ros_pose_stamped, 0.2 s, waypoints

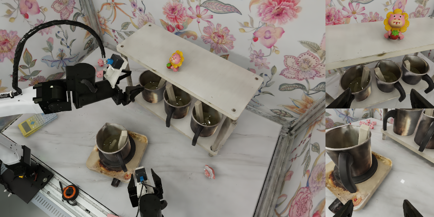R 193 -135 143, 65 67 -36, 72 -69 0, 64. L 397 15 343, 88 -39 -28, -41 -91 0, 79. Camera 51 -301 880, 47 28 -84, 51 -86 0
right_pose: {position: {x: 0.1927, y: -0.1349, z: 0.1426}, orientation: {x: -0.760, y: -0.321, z: -0.519, w: 0.222}}
right_gripper: {position: 0.0640}
left_pose: {position: {x: 0.3971, y: 0.0148, z: 0.3430}, orientation: {x: 0.784, y: -0.166, z: 0.586, w: 0.126}}
left_gripper: {position: 0.0790}

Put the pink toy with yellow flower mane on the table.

right_pose: {position: {x: 0.1822, y: -0.1151, z: 0.1542}, orientation: {x: -0.739, y: -0.347, z: -0.521, w: 0.247}}
right_gripper: {position: 0.0627}
left_pose: {position: {x: 0.4035, y: -0.0161, z: 0.3662}, orientation: {x: 0.776, y: -0.179, z: 0.589, w: 0.137}}
left_gripper: {position: 0.0800}
